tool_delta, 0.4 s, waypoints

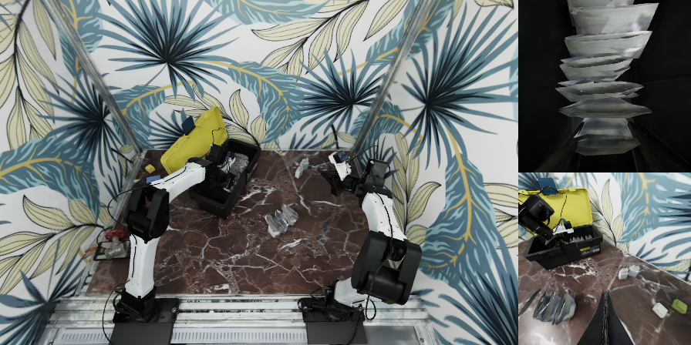R 240 659 520, -62 38 68, 74 0 67, 0. L -140 817 604, 20 89 42, 91 0 -42, 56. Camera 894, 0 78 62, 100 0 0

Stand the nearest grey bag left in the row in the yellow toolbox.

R500499500500500501500 L502500501501501500484
